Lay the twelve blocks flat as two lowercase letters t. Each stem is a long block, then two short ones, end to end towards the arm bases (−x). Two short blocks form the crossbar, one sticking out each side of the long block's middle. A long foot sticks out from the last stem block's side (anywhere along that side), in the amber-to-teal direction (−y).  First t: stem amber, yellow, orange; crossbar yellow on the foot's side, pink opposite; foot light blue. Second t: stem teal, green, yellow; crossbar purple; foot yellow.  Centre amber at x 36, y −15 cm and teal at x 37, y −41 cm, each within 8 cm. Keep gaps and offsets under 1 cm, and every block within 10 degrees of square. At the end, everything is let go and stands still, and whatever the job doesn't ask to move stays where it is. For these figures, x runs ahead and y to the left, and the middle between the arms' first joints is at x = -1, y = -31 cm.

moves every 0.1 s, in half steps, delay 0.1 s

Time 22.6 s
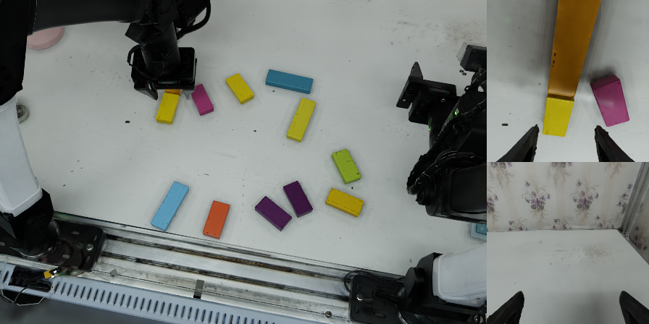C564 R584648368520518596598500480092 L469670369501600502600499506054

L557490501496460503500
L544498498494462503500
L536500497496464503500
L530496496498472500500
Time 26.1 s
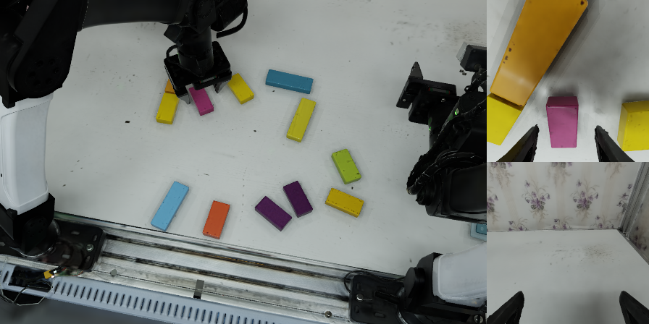C564 R584648368520518596598500480092 L479677372500600500591500541054

L497520494
L497516494
L495514495
L495514493
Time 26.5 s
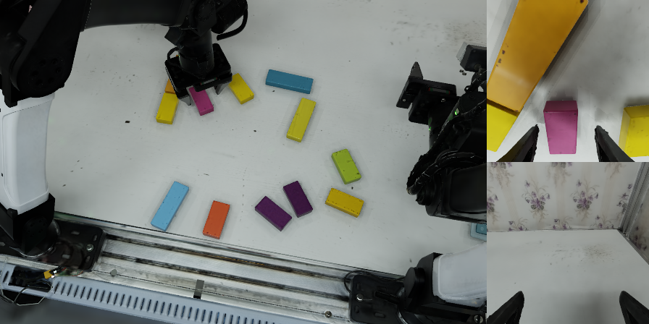C564 R584648368520518596598500480092 L479679372501600501591499541054

L495512493
L497508496
hold
hold
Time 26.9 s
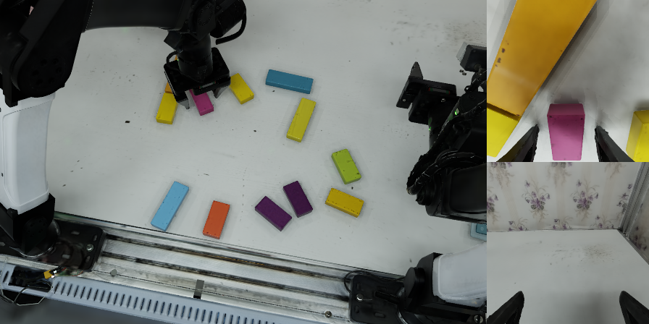C564 R584648368520518596598500480092 L478680371500600500591500541054

hold
hold
L500500498500500500463
L500500498500500500463
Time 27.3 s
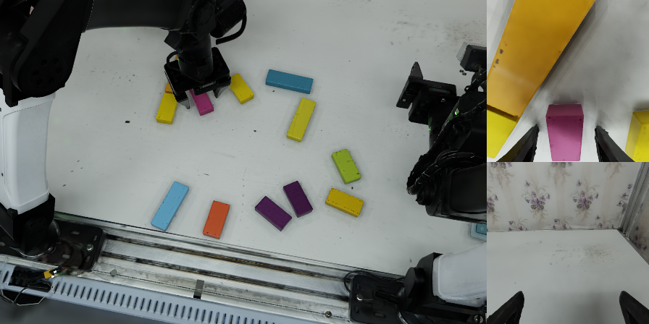C564 R584648368520518596598500480092 L478680371500600500591500541046

L500500500500500500480
L500498500500500500490
L500490500500500500490
L502480500500500500490
L500456500500484500490
L500432500500468500490
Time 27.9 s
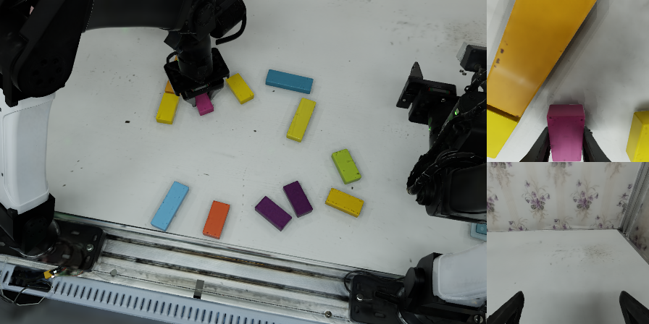C564 R584648368520518596598500480092 L478680371500600500591500541028

L490426510502454500490
L479424520504448497490
L453434531504444497490
L433442543504442497490
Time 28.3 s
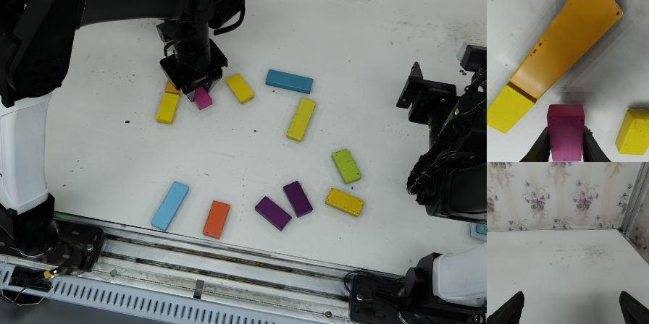C564 R584648368520518596598500480092 L476675372498600498582503557028

L448452534506456497490
L448458536506460497490
L446462539507460497490
L453464533506466497490
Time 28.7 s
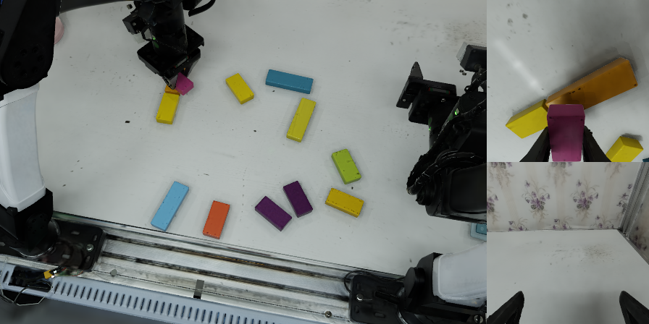C564 R584648368520518596598500480092 L466673378499600497565503576028

L440470540506462499490
L438474540506460499490
L449476534506466499490
L453486533506460499490
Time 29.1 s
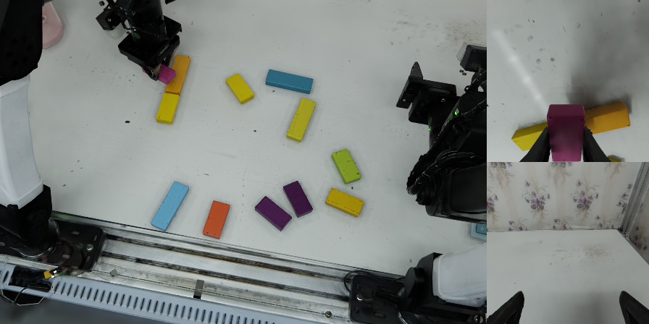C564 R584648368520518596598500480092 L457673383499600497551503586028

L463496531506460499490
L474496525506466499490
L486510521506464499490
L499520515504464501490
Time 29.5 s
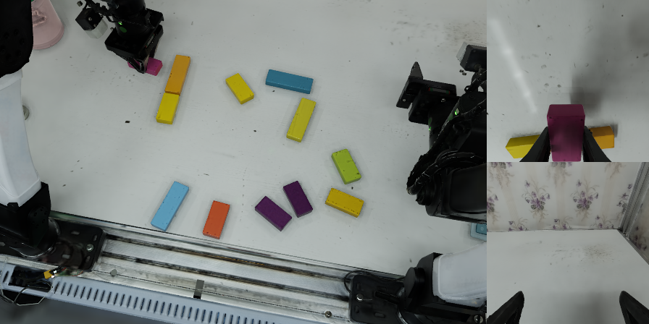C564 R584648368520518596598500480092 L451673387500600499534501594028

L504528509502464502490
L501524506500472502490
L505516503500482502490
L509512502502490502490
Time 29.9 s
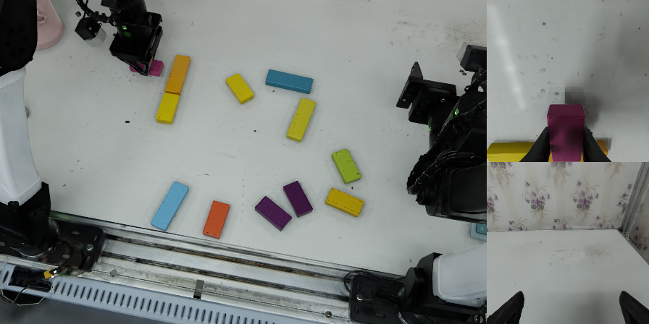C564 R584648368520518596598500480092 L452676388500600499522501598028

L511512502502494502490
L510512500
L514514497
L514512497
